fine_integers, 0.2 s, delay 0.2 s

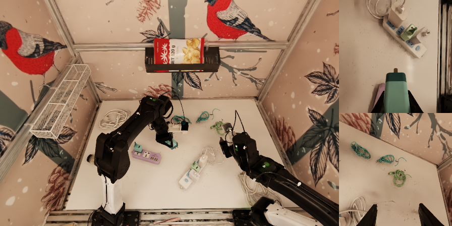R 294 -200 214, 88 4 -47, 22 -91 35, 58. L 287 65 180, -22 -38 -90, -97 1 23, 26. Camera -119 68 882, 64 0 -77, -1 -100 -1
29407,-19961,21402,24799,5608,15106,5766,28698,6500,17952,19469,-18699,1505,2571

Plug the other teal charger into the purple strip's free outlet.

32232,-26499,19168,28900,845,12087,5758,30791,16721,14612,20195,-25379,-2388,0
